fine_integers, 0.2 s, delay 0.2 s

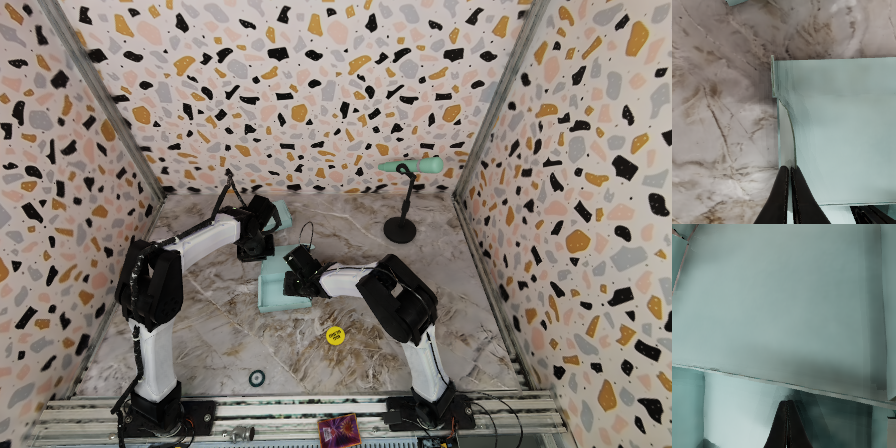R 339 42 16, 38 43 -82, 13 -90 -41, 0. L 409 138 73, 25 -1 -97, 11 -99 4, 2. Camera -142 -67 858, 66 -3 -75, -2 -100 1
33924,4235,1617,-26353,-504,-5679,0,40950,13781,7314,30899,1791,3856,207

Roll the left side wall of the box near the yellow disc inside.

33537,3739,837,-26592,-448,-5353,0,40845,14551,5741,31190,1890,3561,0
